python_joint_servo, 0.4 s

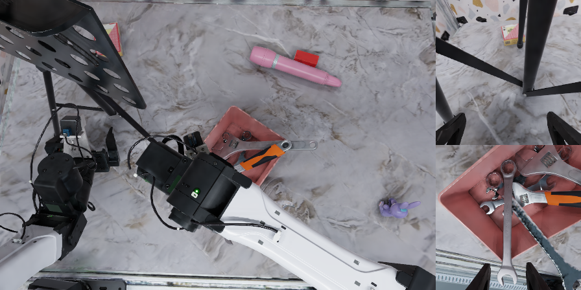R joints 59 115 109 -86 6 37, 206 5 150, 8 -8 -99, 37 -92 10, 37. L joints -6 82 16 38 -11 1, 352 301 66, 89 11 -45, 7 -99 -11, 93. Camera 149 0 755, 26 2 -97, 3 -100 -1
right.servo_j([1.032, 1.999, 1.910, -1.504, 0.107, 0.642])
right.gripper.move(0.037)
left.servo_j([-0.111, 1.430, 0.279, 0.667, -0.196, 0.015])
left.gripper.move(0.093)

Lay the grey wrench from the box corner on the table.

right.servo_j([1.032, 2.111, 1.795, -1.394, 0.129, 0.633])
right.gripper.move(0.030)
